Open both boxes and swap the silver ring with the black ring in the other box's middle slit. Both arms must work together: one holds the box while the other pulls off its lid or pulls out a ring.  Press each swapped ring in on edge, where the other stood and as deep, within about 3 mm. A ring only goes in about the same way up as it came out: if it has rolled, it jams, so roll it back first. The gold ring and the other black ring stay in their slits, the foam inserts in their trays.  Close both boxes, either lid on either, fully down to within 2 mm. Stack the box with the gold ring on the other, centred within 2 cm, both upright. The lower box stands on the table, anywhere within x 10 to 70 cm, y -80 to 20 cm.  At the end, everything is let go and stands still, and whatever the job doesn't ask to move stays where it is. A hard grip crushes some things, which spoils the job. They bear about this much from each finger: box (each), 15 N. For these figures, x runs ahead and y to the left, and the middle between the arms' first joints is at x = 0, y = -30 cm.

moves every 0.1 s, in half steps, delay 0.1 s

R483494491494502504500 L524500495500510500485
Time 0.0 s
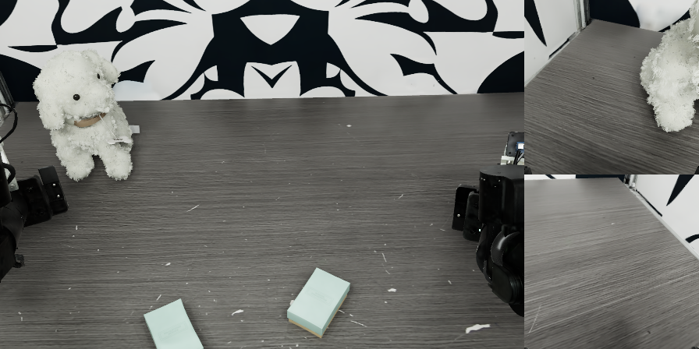C542 R588626377546537581589485456091 L405621390471534589595497532091

R467490484486502509500 L550500489498520500485
R430474464473506521500 L597498477496542502492
R403458451464512530500 L633490471498558504500
R388464430448518535500 L654490466498568506500
R395488403432522536500 L660496464494570506500
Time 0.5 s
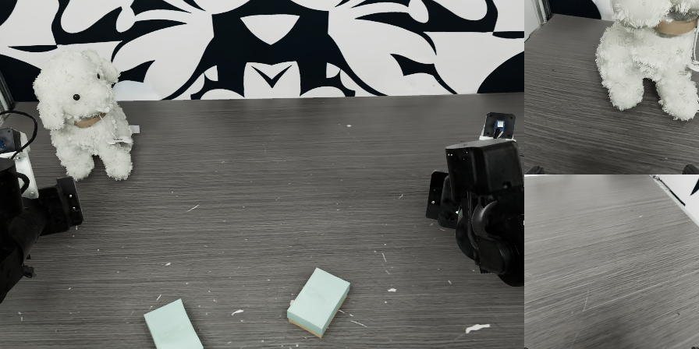C542 R576620376539546580591491460091 L417622388485536592598497517077

R400518379420526532500 L660500460492572506500
R395520367416526532500 L658502458492572506500
R389524366416526534500 L656504456492572506500
R395532365416526532500 L658504456492572506500
R399540367420526532500 L648496462496568506500
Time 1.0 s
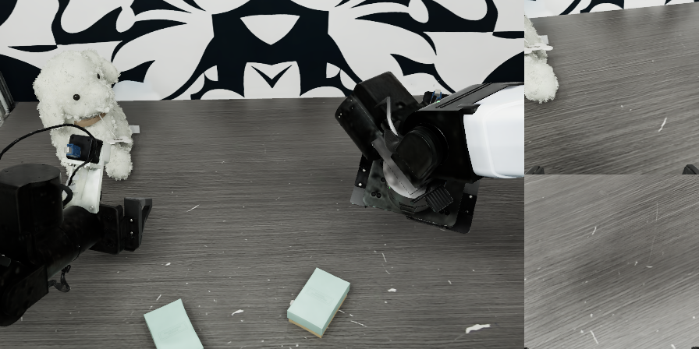C542 R545614363524581553591501458091 L451622379531540586594498467077

R395538373422524532500 L641490469498564504500
R398532385430522532500 L613500474496554504500
R401526399436520531500 L595506475496546504500
R420524418449518525500 L561512483498530504500
R436524431457514518500 L538516490500518504500
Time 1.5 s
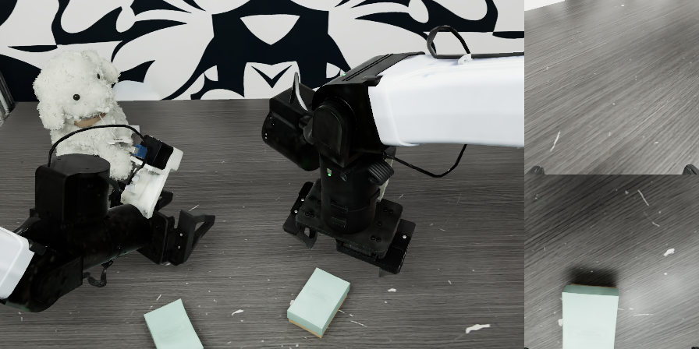C542 R522621347507599515586502450091 L474622374558542569577498436077

R463524450470510510500 L518510497500510502500
R484520467480508505500 L512496501504506500500
R497510480490506501500 L512486503506506498500
R501508486494504498500 L510484505506504498500
R507508486494502496500 L510484505506504498500
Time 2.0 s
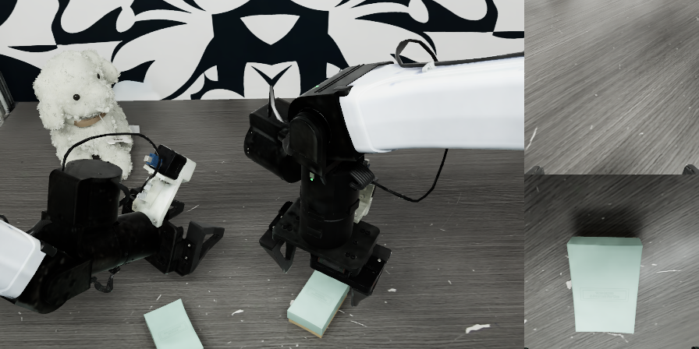C542 R515624341499600502584502446091 L476625372560545566574498433077

R509508485494502494500 L510486505506504498500
R509508483494502494500 L508486506506504498500
R511506485494502494500 L508488506506502500500
R509506485494500494500 L504492504
R509504487494500494500
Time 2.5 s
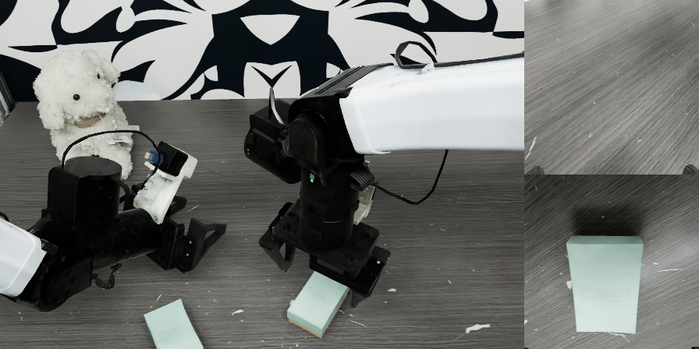C542 R515625341499600501583502445091 L477624373562543566573499432077

R505504490496500496500
R504502494
hold
hold
hold
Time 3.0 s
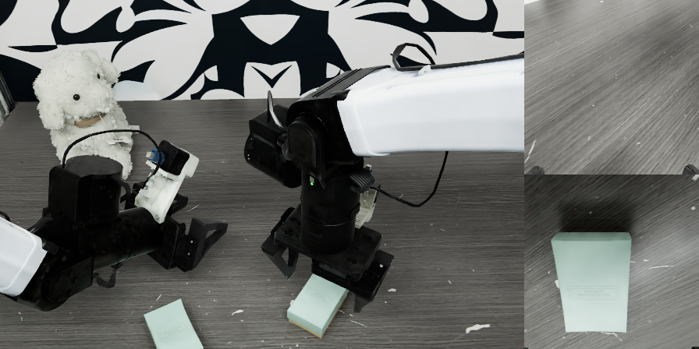C542 R516625339501600499583499445091 L478623373562543566573499431077

hold
R497516516500500500495
R496532530500500500495
R494552534500500500495
R492560534504500504495
R491546528506498506495
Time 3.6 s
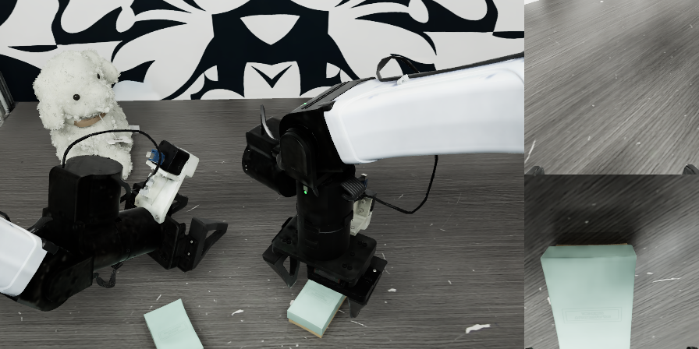C542 R516631341503600496583495444085 L478623373562543566573499431077

R493534522506498506495
R491516522506498506495
R493508520506498506495
R497502516504498504495
R499502514504498504495
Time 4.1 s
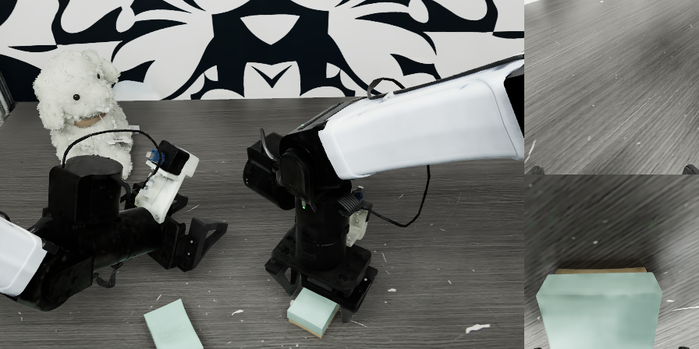C542 R515636342502600498583497444076 L478623373562543566573499431077

R499502512504498502495
R499502512502498502495
R501500510502498502495
R500500508502500502495
R498498504502500502495
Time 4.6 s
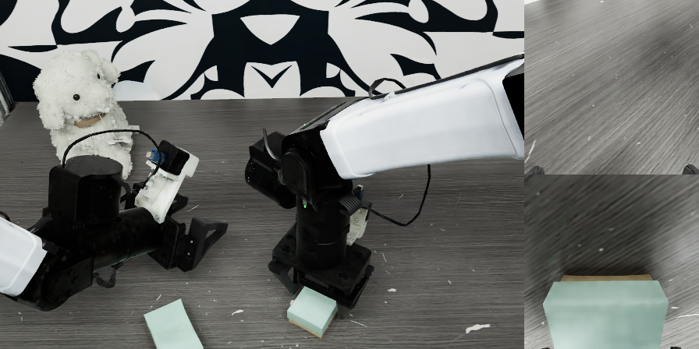C542 R515637343501600498583498444067 L478623373562543566573499431077

R498498502502500500495
R500498500500500500495
R500498498500500500495
R500498498500500500495
R500500500500500500495
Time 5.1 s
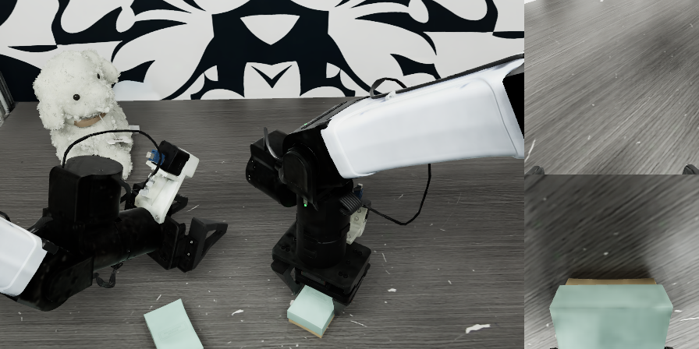C542 R515637344501600499583499444059 L478623373562543566573499432077

R500498500500500500495
R500498500500500500495
R500500500500500500495
R500500500500500500495
hold
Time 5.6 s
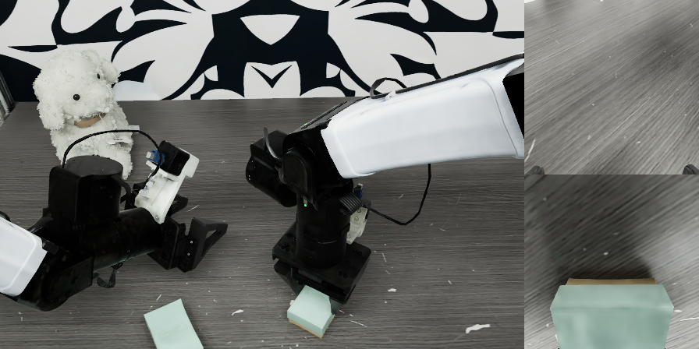C542 R515637344501600499583499444051 L478623373562543566573499432077

hold
R500486500 L525500487500508498500
R500474500 L549502475500516498500
R500464500 L590502455500528500500
R498456502 L617504442500534500500
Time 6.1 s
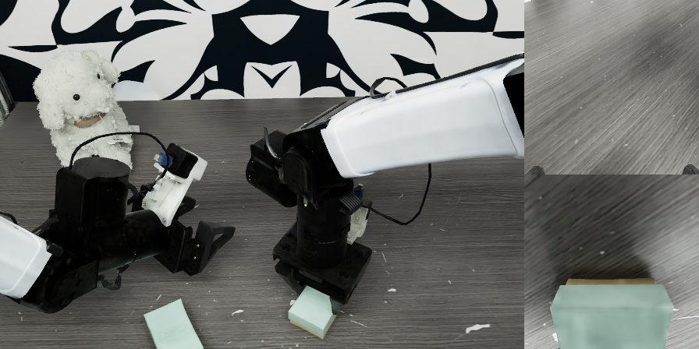C542 R516636343501600498583498444050 L482623370565543563569500428077

R501456518498506506500 L621512440498536500500
R506456530497514510500 L609522446498534500500
R520460567487534521500 L573544472498520500500
R518462607484550533500 L563556473500520500500
R524474617474558535500 L532548492502510498500
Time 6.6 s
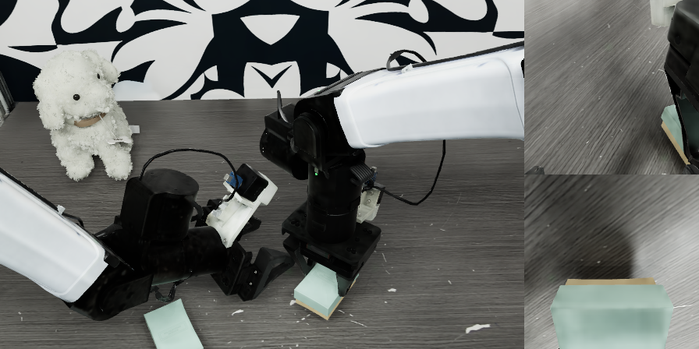C542 R519630349497600494577498436050 L503628361575545548554499416076

R526488607468558536500 L520528501504506494500
R504498582476544531500 L514508497506506494500
R500508544477532525500 L512494497506504494500
R490518509483518515500 L510490497506504494500
R486518495487510511500 L506494498504504496500
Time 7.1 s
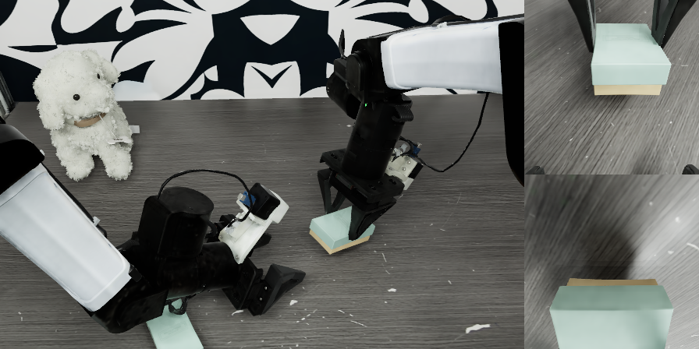C542 R526631370477596486553500415050 L506634360576545547553499415076

R488508497492506506500 L504496500
R490504499496506504500 L504500498
R492506500496504504500
R494506500 L502504498
R494506500 L500504498
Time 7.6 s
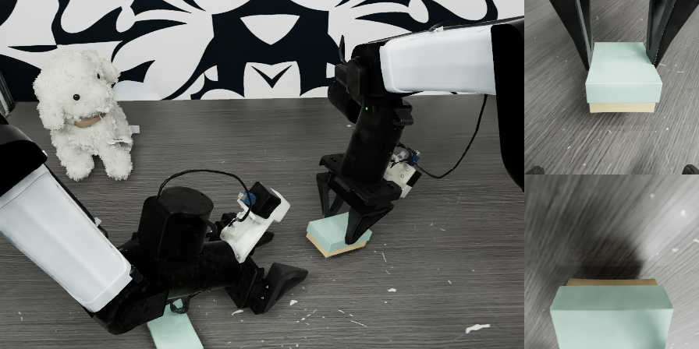C542 R525632369474595483551499414050 L506633361577543546552499414076

R494506498
R494504500
L498504500
L498504500
hold
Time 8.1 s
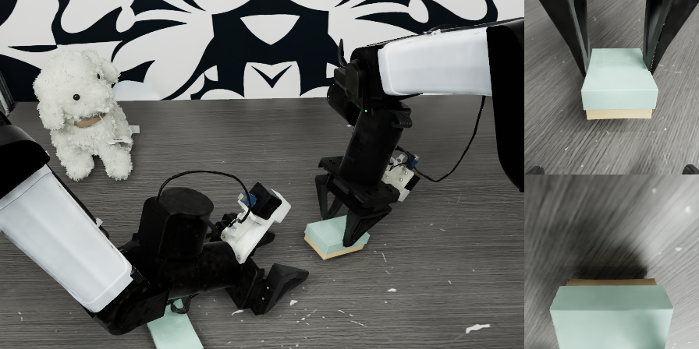C542 R524633369473594482550498414050 L507633360578543546551500414076

hold
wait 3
L516508507498500500495
L535514514498500500495
L551516523500500500495
L559512527500498498495
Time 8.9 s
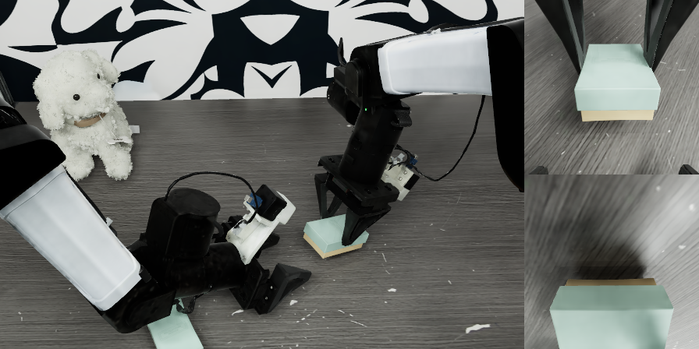C542 R524632370472594482550498413050 L509635361578544545550499414072

L547506524500498498495
L531504520500496500495
L513502513498494500495
L506502508496494502495
L502506502496496502495
